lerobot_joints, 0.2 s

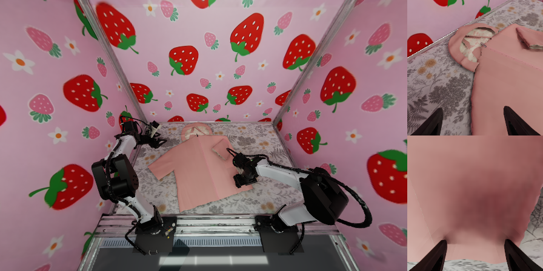R joints 34 91 48 -49 0 18, 201 -172 33, -2 0 -100, 26 -97 0, 71. L joints 19 105 81 -36 47 50, 445 331 177, 56 -59 -59, -71 -70 3, 73. Camera -52 63 799, 64 0 -77, -1 -100 0
{"right_j1.pos": 34.2, "right_j2.pos": 90.7, "right_j3.pos": 48.4, "right_j4.pos": -48.7, "right_j5.pos": 0.1, "right_j6.pos": 18.2, "right_grip.pos": 74, "left_j1.pos": 19.0, "left_j2.pos": 105.3, "left_j3.pos": 81.4, "left_j4.pos": -36.2, "left_j5.pos": 47.4, "left_j6.pos": 50.4, "left_grip.pos": 77}

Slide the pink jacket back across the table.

{"right_j1.pos": 34.0, "right_j2.pos": 93.0, "right_j3.pos": 47.2, "right_j4.pos": -45.1, "right_j5.pos": 0.2, "right_j6.pos": 18.0, "right_grip.pos": 70, "left_j1.pos": 19.0, "left_j2.pos": 105.3, "left_j3.pos": 81.4, "left_j4.pos": -36.2, "left_j5.pos": 47.4, "left_j6.pos": 50.4, "left_grip.pos": 78}
